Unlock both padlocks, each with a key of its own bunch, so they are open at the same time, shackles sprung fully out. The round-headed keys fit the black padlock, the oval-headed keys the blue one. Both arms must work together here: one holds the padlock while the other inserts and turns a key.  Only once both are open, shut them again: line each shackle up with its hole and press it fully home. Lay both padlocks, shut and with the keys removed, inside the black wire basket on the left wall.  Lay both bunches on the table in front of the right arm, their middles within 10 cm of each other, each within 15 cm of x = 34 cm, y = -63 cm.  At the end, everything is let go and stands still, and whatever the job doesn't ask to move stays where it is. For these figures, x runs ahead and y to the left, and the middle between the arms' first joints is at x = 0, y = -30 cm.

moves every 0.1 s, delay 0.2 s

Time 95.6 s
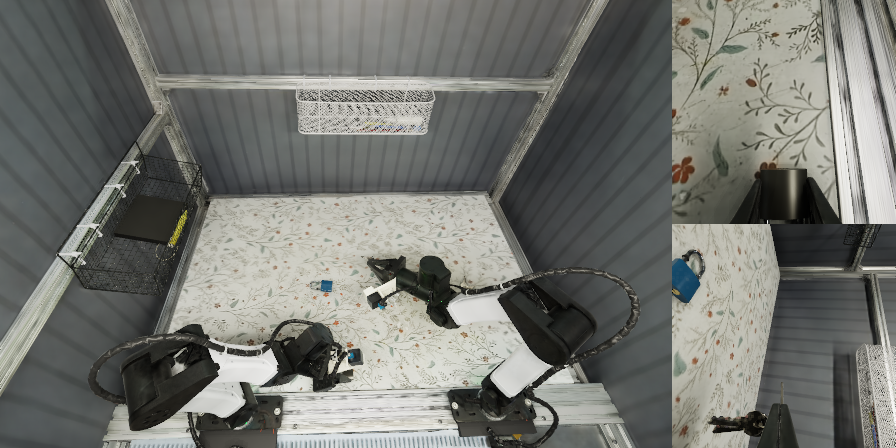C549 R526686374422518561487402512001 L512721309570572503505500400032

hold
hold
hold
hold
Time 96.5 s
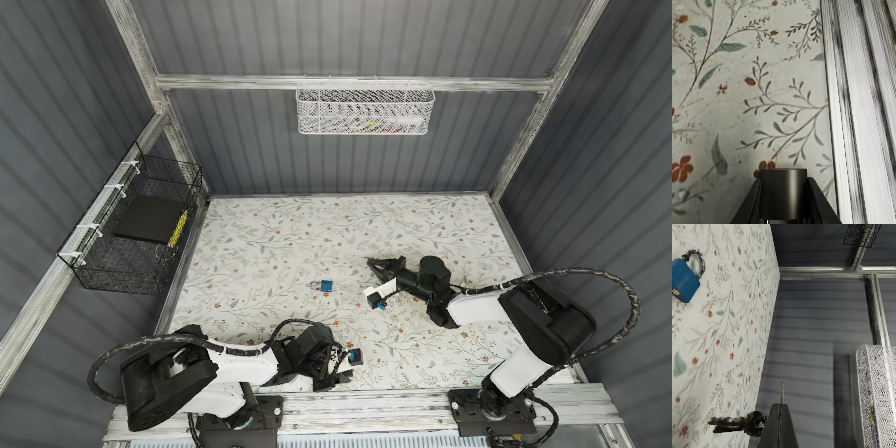C549 R526686374422518561487402512001 L511721308568573502505498400032

L501456529502505494500
L500451541503509492500
L493458554503514492500
L489466558503519492500
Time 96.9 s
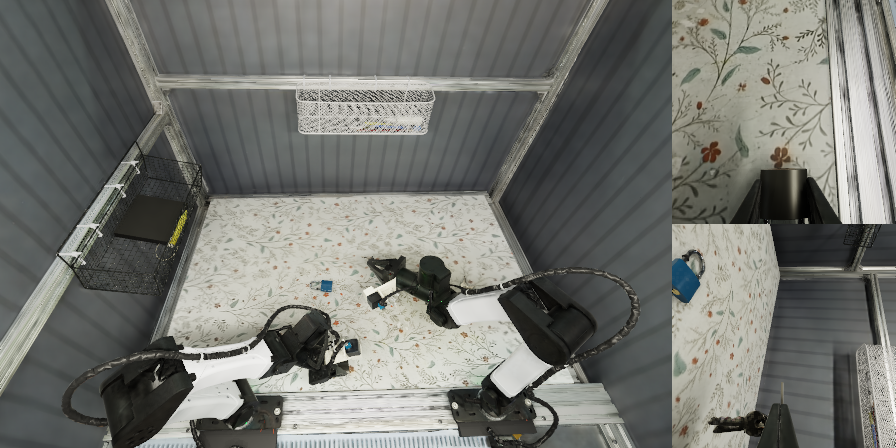C549 R526686374422518561487402512001 L508711319568573502508496400032

L487472561502523491500
L487472561503525489500
R498500499 L487470562504526487500
R495500498 L486470561504526487500
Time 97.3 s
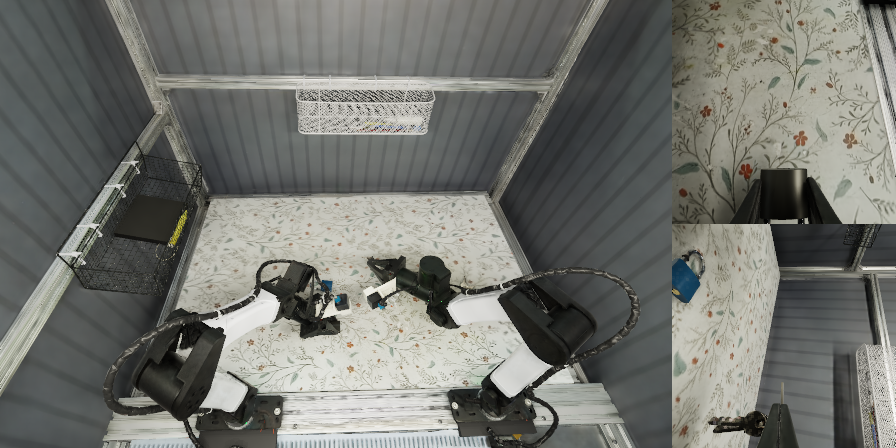C549 R526686374422518561487402512001 L502705341569572494499493400032

R490501495501498500499 L486471557503524487500
R484502492501496500499 L486472553501523488500
R479504489502495500499 L492473539500519489500
R475506488502495500499 L498473528498516490500
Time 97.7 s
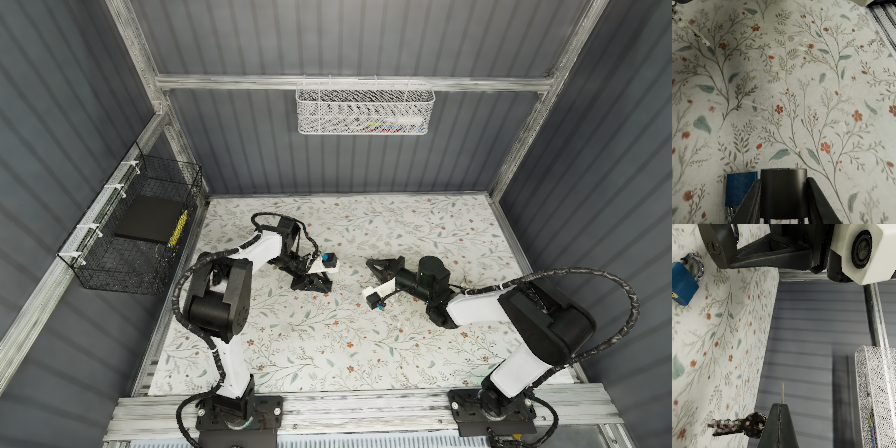C549 R523685372421517558487402511001 L496698370571568482477499403032

R475508489502495499499 L507475508496512491500
R478506491503496499499 L513476500496509492500
R484503495503497500499 L515482491495505494500
R488503497503498500499 L515486490496503495500
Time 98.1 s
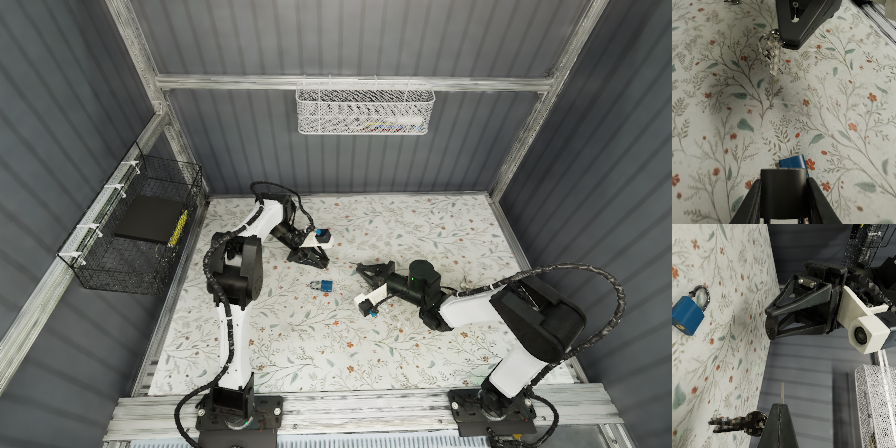C549 R516686368417518554486402510001 L495693378572565475467500406032

R493503499503499500499 L513491492497502495500
R496503499 L510492496498501495500
R497503500 L507492499498500495500
R497504500 L507493500499499495500
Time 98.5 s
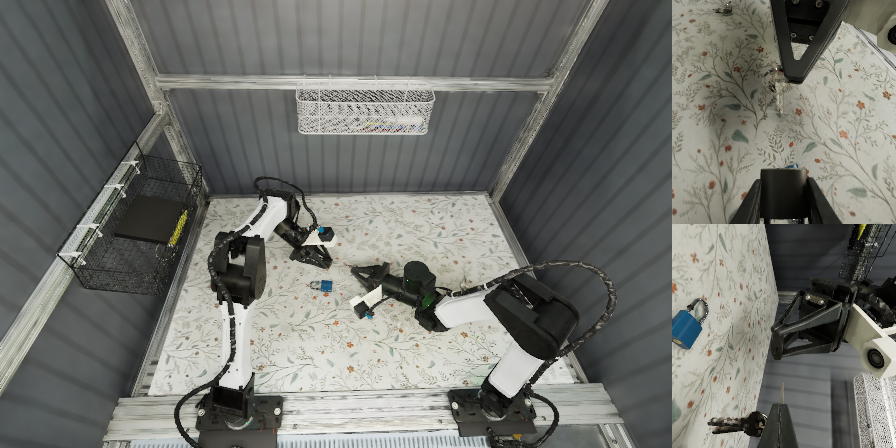C549 R514686367416517552486401509001 L497691376571564471464498407032

R497504500 L507493500499499495500
R498505500 L506494500499499495500
R498504499 L506495500499500496500
L504496500500500497500
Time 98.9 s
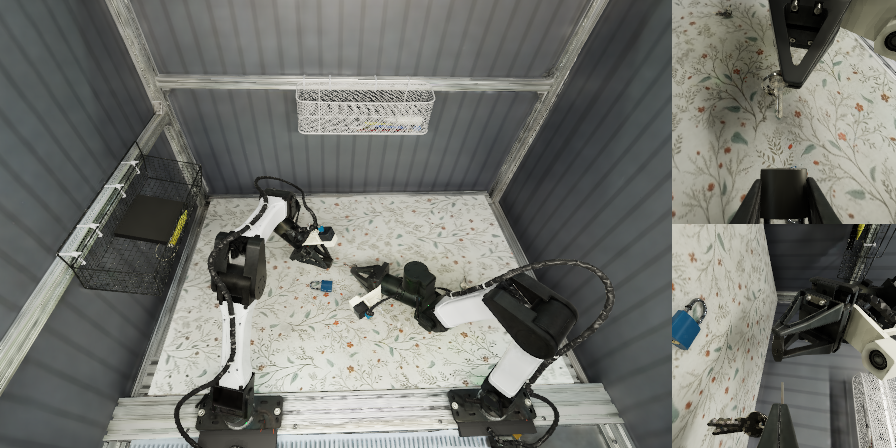C549 R513687367416516552486401508001 L498690376572562471464498407032

L503498500
hold
hold
R501502500
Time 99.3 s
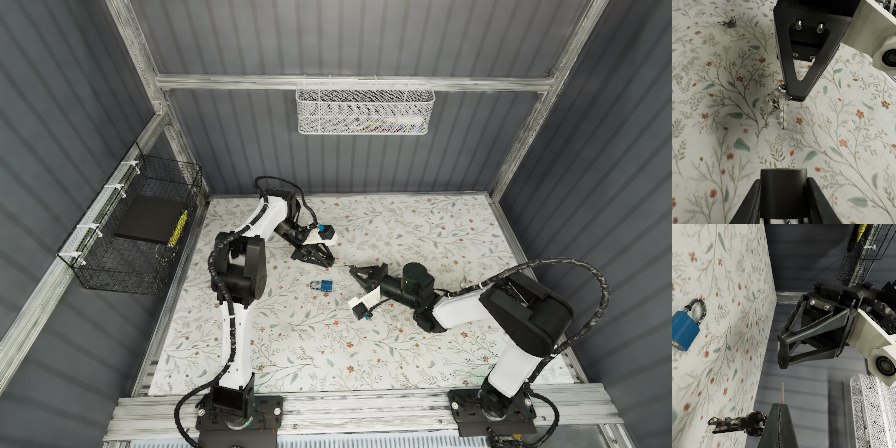C549 R513686367416515553486401506001 L499689376574561471464498407032

R501502500
R501502500
R501502500
R501502500
R501502500
hold
hold
R501502500
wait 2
R500502499
R500502499
R500502499
R498502500
R496502500
R493501502501500499500
R489499504
R486497505503501500500
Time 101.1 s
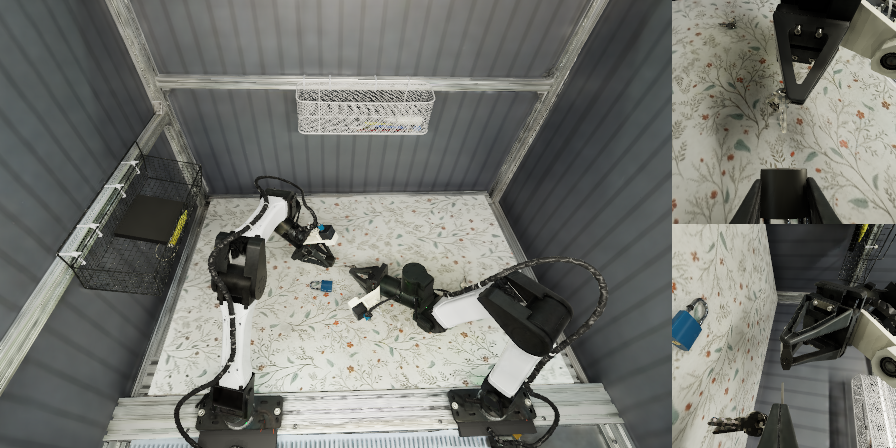C549 R513688367417516553485401507001 L499689376574561471464499407032

R484495506504501500500
R487494506504501500500
R489492507505502500500
R493492506504502501500
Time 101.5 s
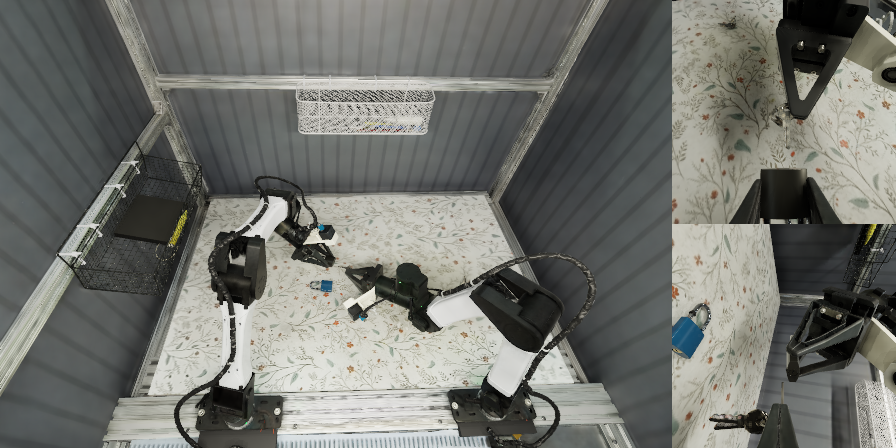C549 R509689368416517552484402506001 L499689376574561471464499407032

R495493504503501501500
R496493503
R496491503503501501500
R496491503503501501500
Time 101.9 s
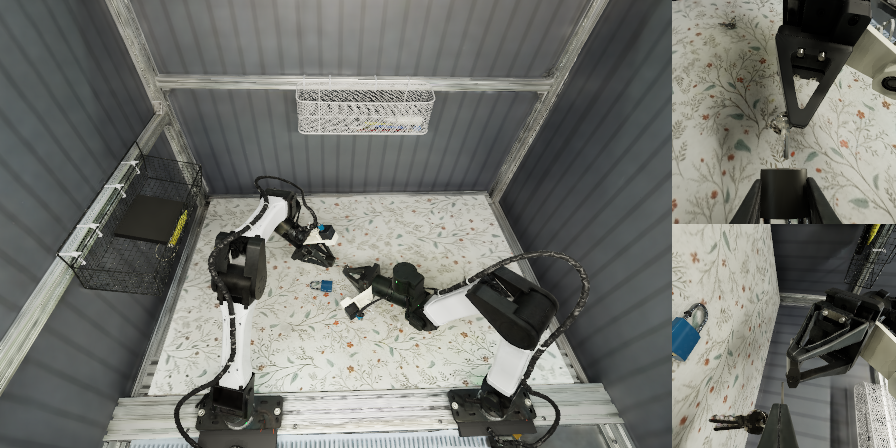C549 R508690369417517553483402506001 L499689376574561471464499407032

R496491503503501502500
R497492502
R498495501
R499496500
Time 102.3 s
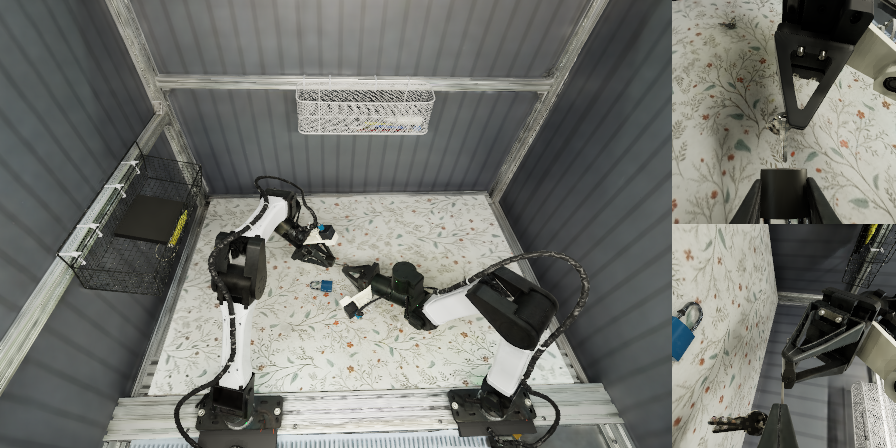C549 R508688369417516553484401504001 L499689376574561471464499407032

R499497500
R500497500
hold
hold
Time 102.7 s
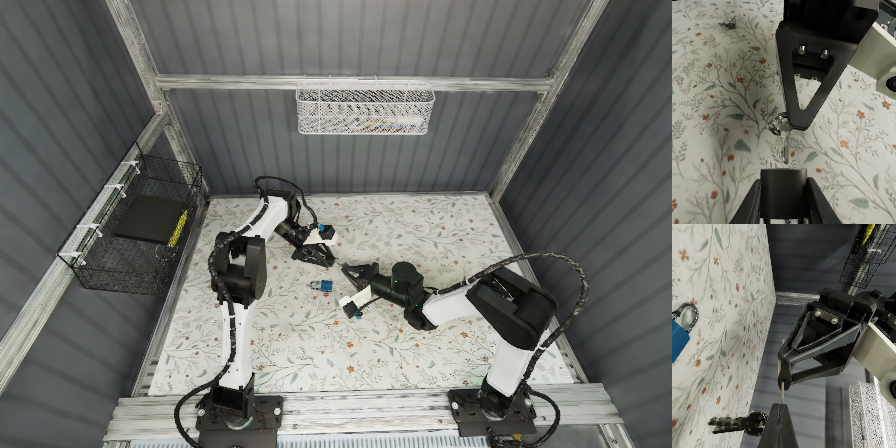C549 R507688369417515554484401503001 L499689376574561471464499407032

hold
hold
hold
hold
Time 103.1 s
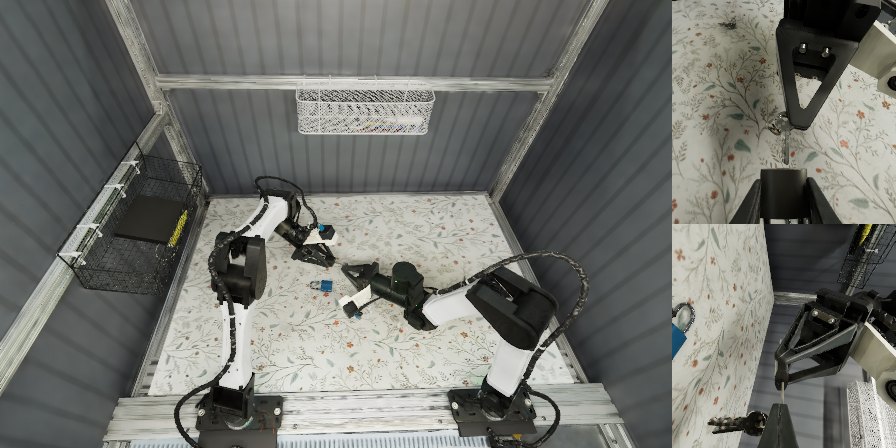C549 R507687369417514554485401503001 L499689376574561471464499407032

L500500500
L500499499
L502499498
L504499497500501500500
L505499497
L505499497499502500500
L503499498
L503499498
L502499497
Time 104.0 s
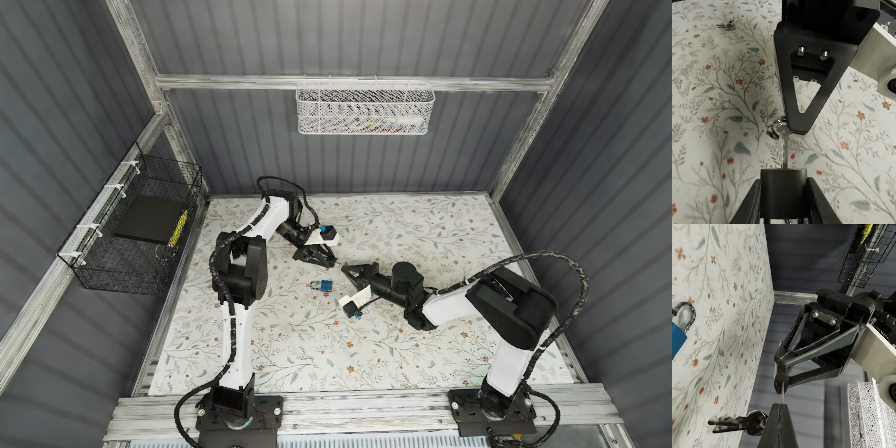C549 R507687369417515554485401503001 L500689375574561470463499407032

L502498497
L502498497
L502498497
L502498497
L501498498
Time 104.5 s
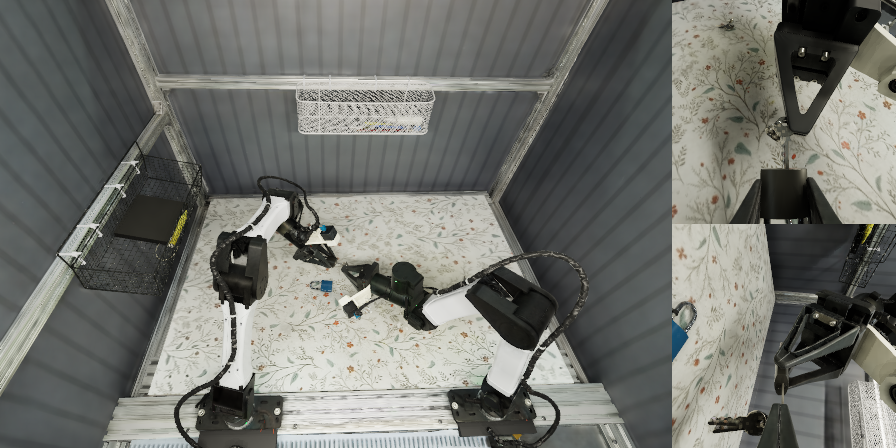C549 R507688369417515554484401503001 L501689375574561470463499407032

hold
L498499500
L498499500
L498500500
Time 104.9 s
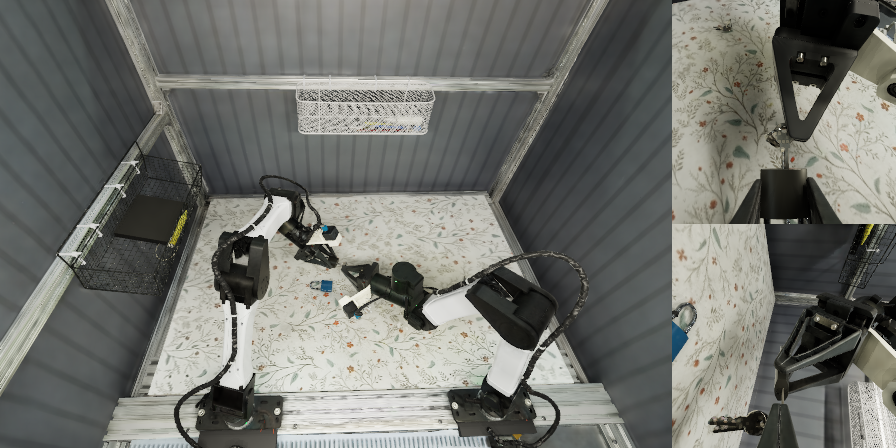C549 R507687369417515553485401503001 L501689375573560469462498408032

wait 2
R499500501
R497500502
R493501503500501500500
R490501504
R488502505500502499500
R488502506
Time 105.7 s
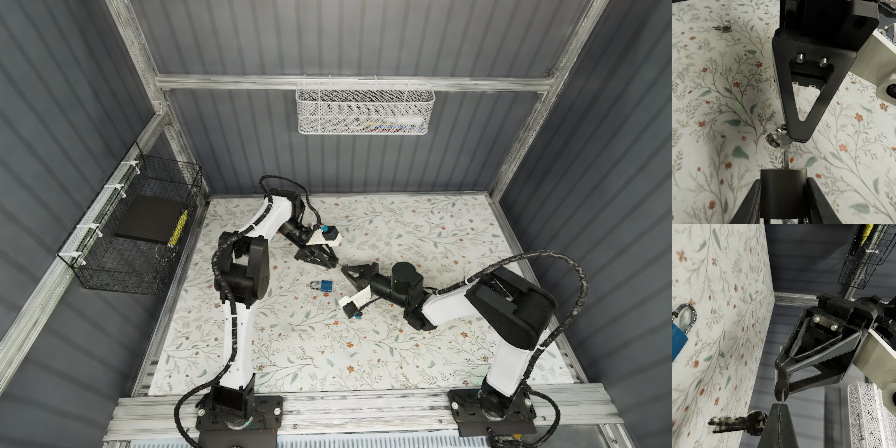C549 R506688369417514554485401503001 L501689374573560468462498408032

R491501505499502500500
R493501504
R495500504491503503500
R496499503484504506500
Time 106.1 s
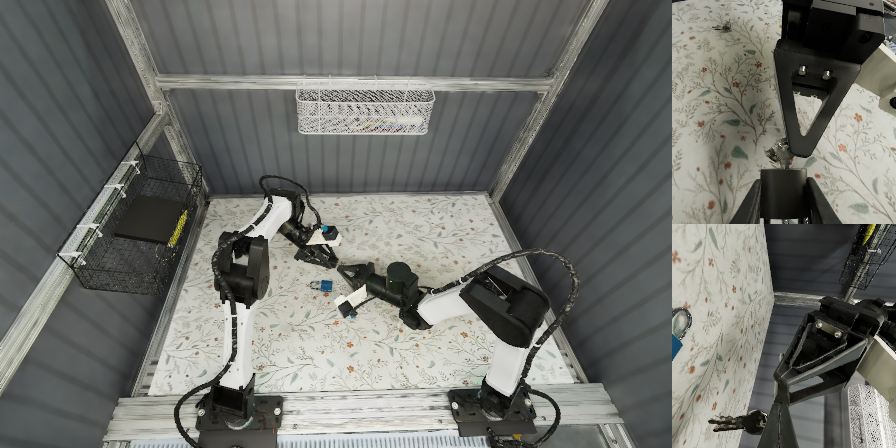C549 R504688370417514554485401502001 L501689374573560468462498408032

R496498503476505509499
R497497503470505511500
R499496503466506513500
R500495503463506514500
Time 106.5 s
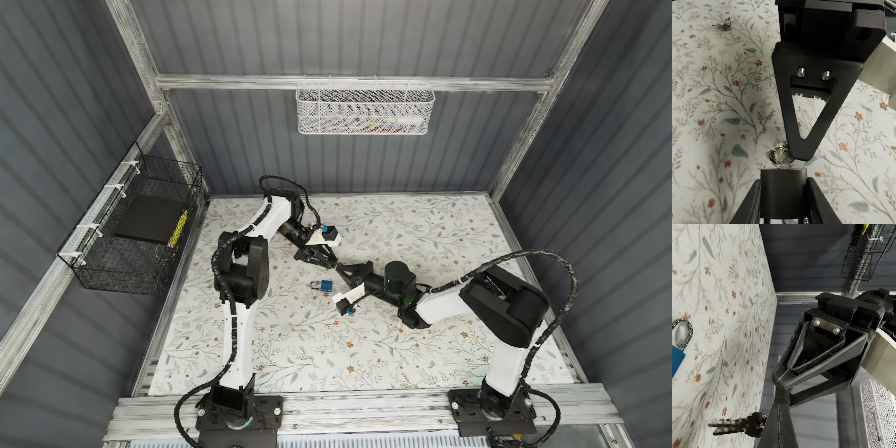C549 R503688370418518554494403522001 L501689375573561469462498408032

R500495503462506514499 L501498500
R499495502462506514500 L501498500
R499496502467505513500 L501498500
R500496502472503511500 L502498500
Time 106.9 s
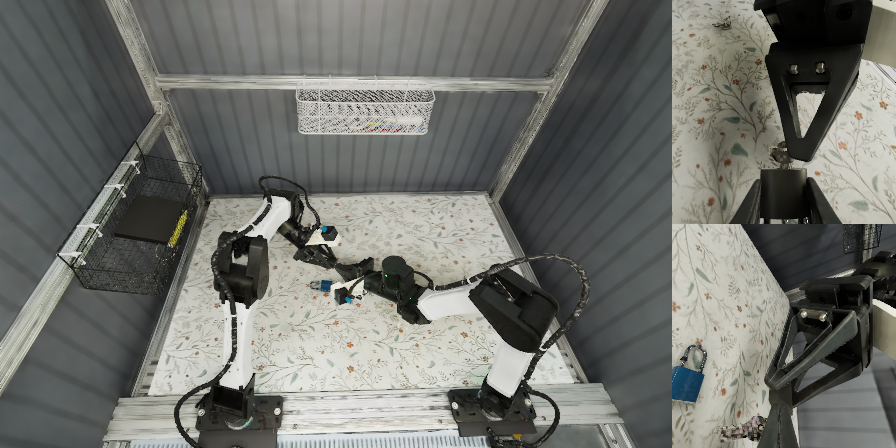C549 R503687371418523553506413548001 L501689375573561469462498408032

R500497501480502507500 L502498500
R500497500487501504500 L502498500
R500498499495500501500 L502498499
R500498499500499498500 L502498499
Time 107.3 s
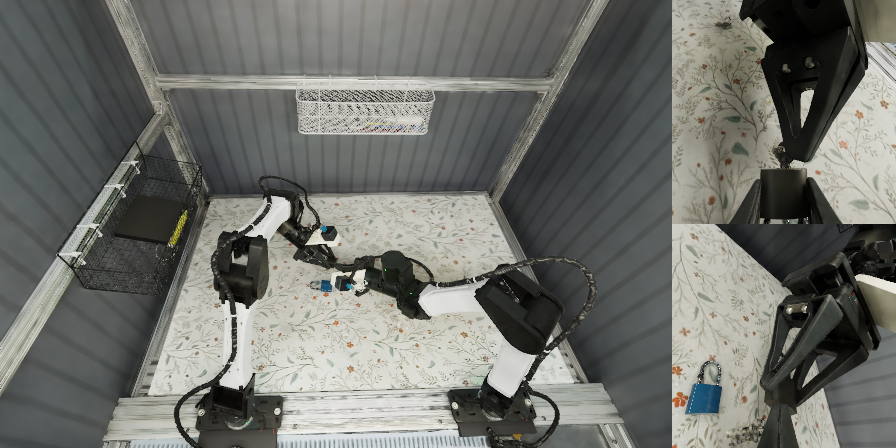C549 R503687371418526551515424564001 L500690375573561469462498408032

R500499498509498494500 L501498499
R500499498518497491500 L501498499
R501500498525496488500 L502498499
R502501499531496486500 L501498499
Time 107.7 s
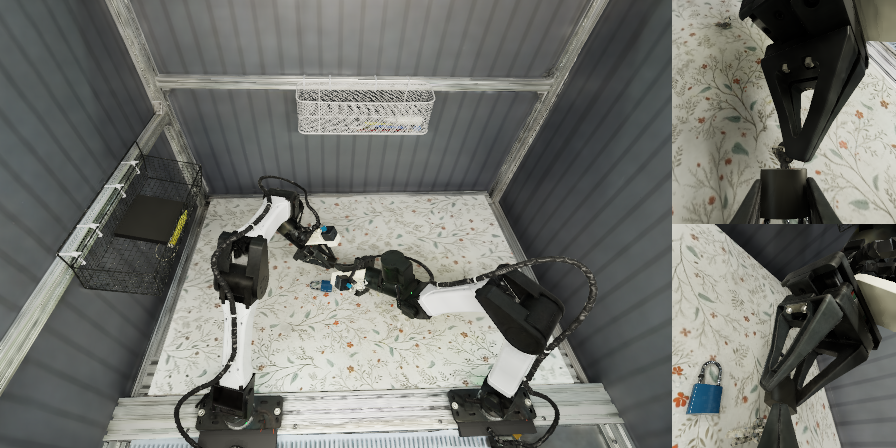C549 R503687371418526551512421560001 L501689375573561469462498408032

R501502499534496486500
R501503499535496485500
R501503499534497485500
R501503499533498485500
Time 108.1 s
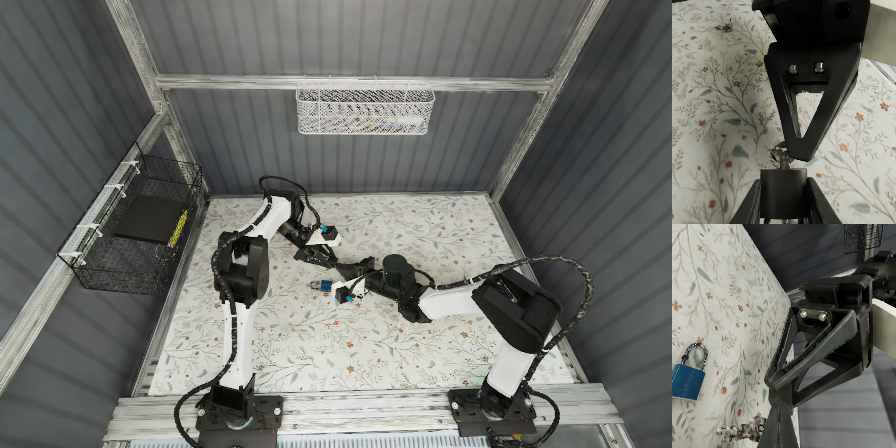C549 R504687371418521553498406534001 L501689375573560469462498408032

R501502500527499488500
R501501500522499491500
R502501500513500494500 L498501501501499501500
R503500500507501497500 L497502502501499502500
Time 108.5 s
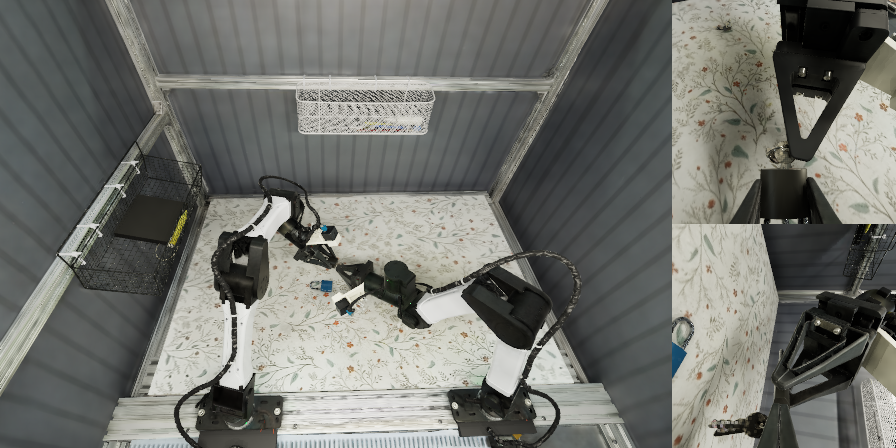C549 R504688370418516555486401507001 L501689375573560469462498408032

R505500499503503499500 L495503502502500503500
R508499498500504501500 L493503504503500503500
R511499497499504501500 L492504504503500504500
R514499496498504501500 L490506505503500505500
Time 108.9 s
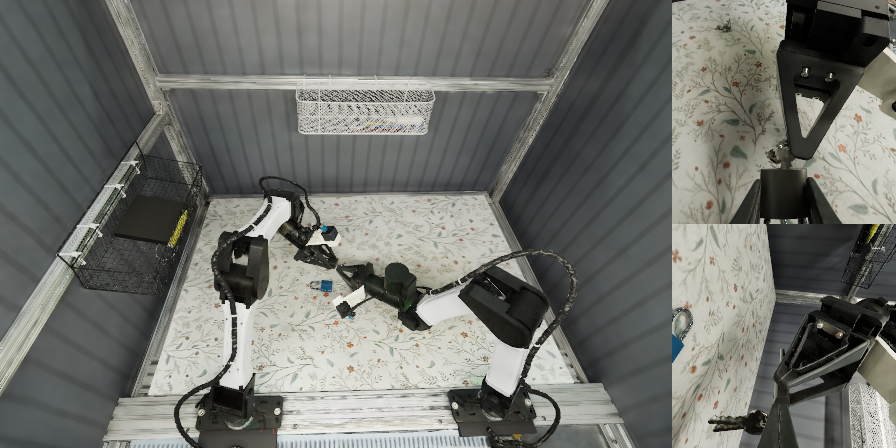C549 R504688369419514556484401502001 L501689374573560468462497408032

R516498495497504501500 L488507506503500506500
R517498494497504501500 L484508508504499506500
R515499495497504501500 L480509511505499507500
R514498497497504501500 L477511514506498507500
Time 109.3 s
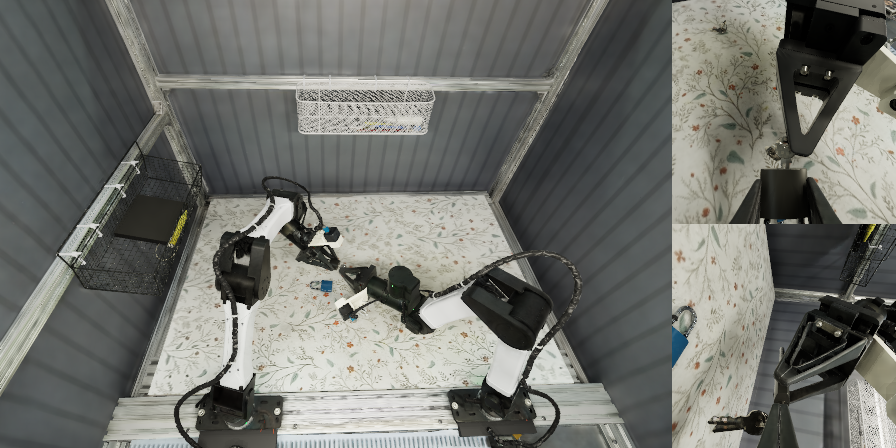C549 R506688368419514557485401503001 L503689373573560466460496408032

R509499499497503501500 L482509512505499506500
R506499499498502501500 L488508509505501505500
R505499500 L492507507505501504500
R504498500 L493506507505501504500
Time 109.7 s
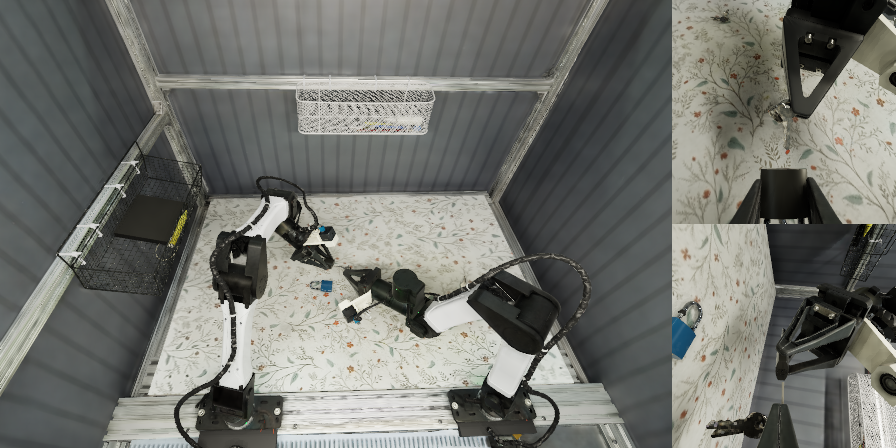C549 R509688367420515559485401504001 L499690375572562468463496407032

R504498500 L493506507504501504500
R504498500 L493506507504501504500
R503498500 L494505507504501503500
R502498500 L495504506504500502500
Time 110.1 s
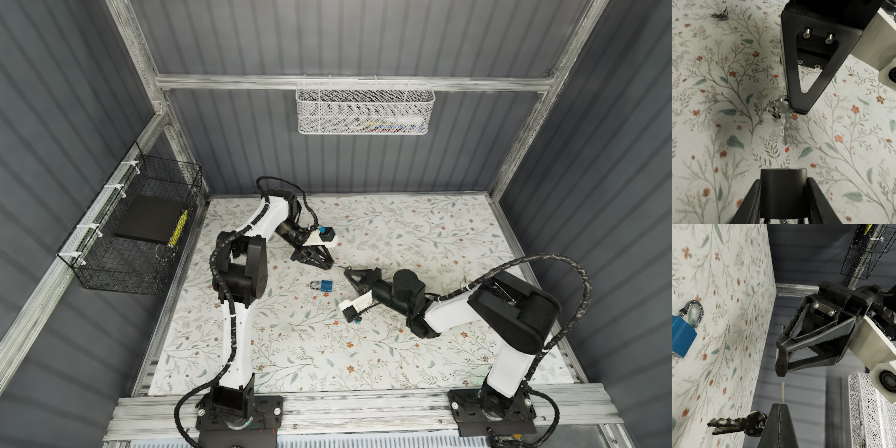C549 R509688367421515559485401505001 L498691375570564468462496408032

L497503505
R501502500 L499502504
R500504500
R500504499
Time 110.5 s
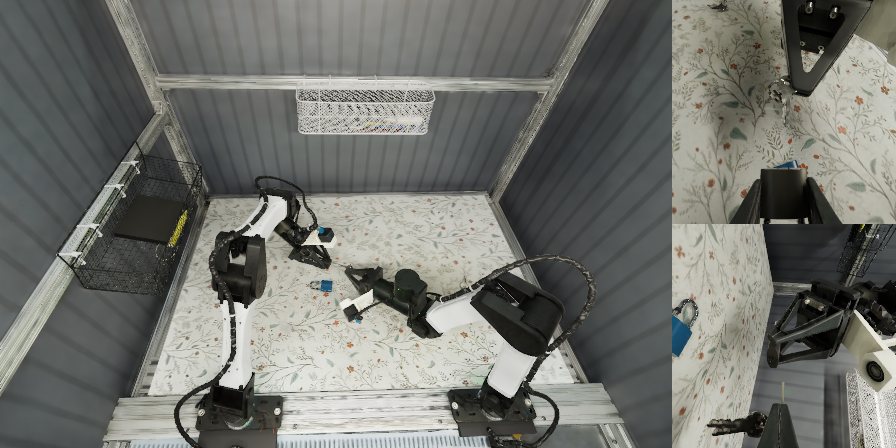C549 R510687367421513559487401505001 L496692376569566470462498408032

R500504499
R500503499
R500503500
R499502500
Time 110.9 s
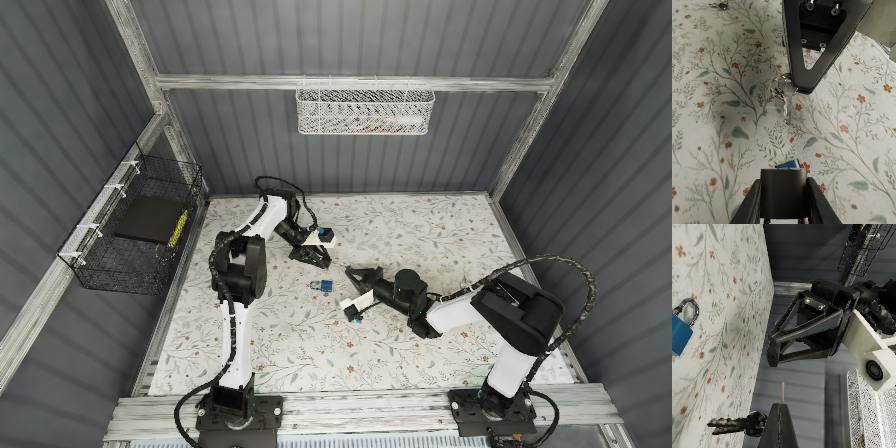C549 R510687367421514559487401505001 L497692376569566471462499408032

hold
hold
hold
hold
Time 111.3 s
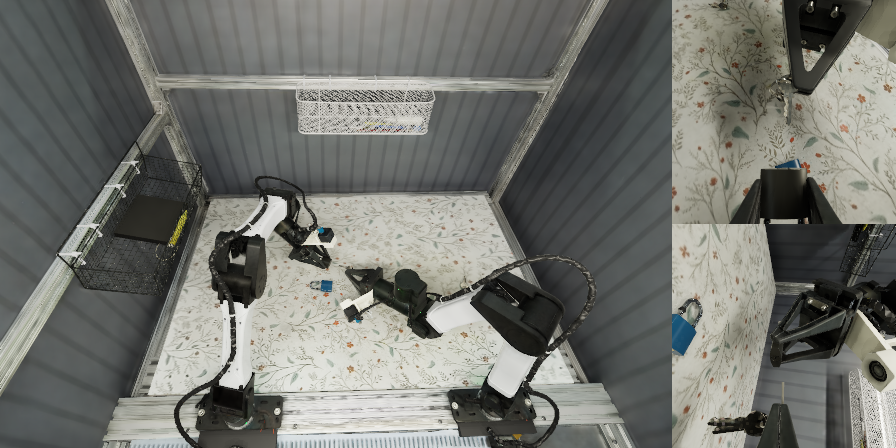C549 R510688367421515559486401506001 L497692376569566471462499408032

hold
R503500501498501500500 L496502499
R507501503497502500500 L491504499499498500500
R515504511490506500500 L478512498499495501500
R524506519484510500499 L467519497500493502500
R533513531474517501500 L453524495502490502500
